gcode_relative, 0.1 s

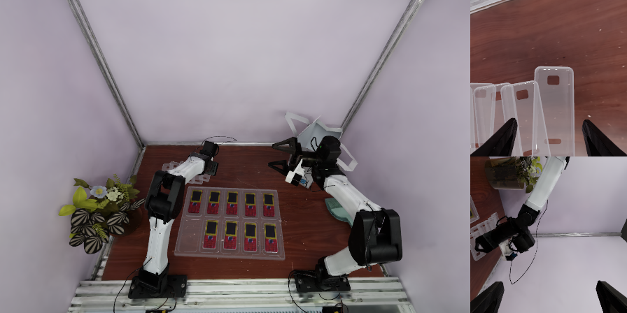R 349 -120 342, 11 99 -1, 2 1 100, 94. L 515 159 60, 53 7 -84, -17 -97 -19, 68. Camera -127 56 903, 65 -5 -76, -4 -100 3

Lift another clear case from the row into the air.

T1 G91 G1 X0.0 Y0.0 Z0.0 A0.0 B0.0 C0.0 S93.7
T2 G91 G1 X-0.3 Y0.1 Z-2.7 A0.1 B0.3 C0.0 S69.1
